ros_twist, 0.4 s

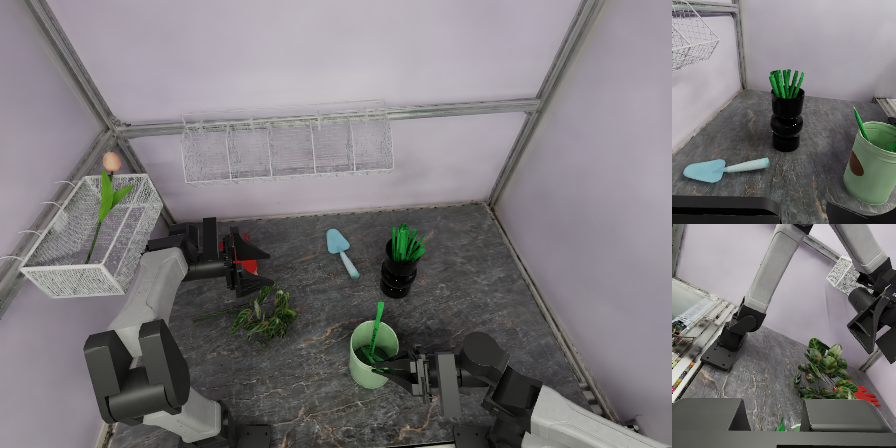R 111 -28 179, 1 100 -10, 88 4 47, 9. L 317 217 221, 26 -95 -18, -96 -27 2, 74. Camera -96 43 858, 66 1 -75, 0 -100 -2

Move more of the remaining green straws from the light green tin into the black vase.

right_twist: {linear: {x: -0.016, y: -0.005, z: 0.042}, angular: {x: 0.01, y: 0.01, z: 0.00}}
right_gripper: {position: 0.003}
left_twist: {linear: {x: 0.000, y: 0.000, z: 0.000}, angular: {x: 0.00, y: 0.00, z: 0.00}}
left_gripper: {position: 0.074}
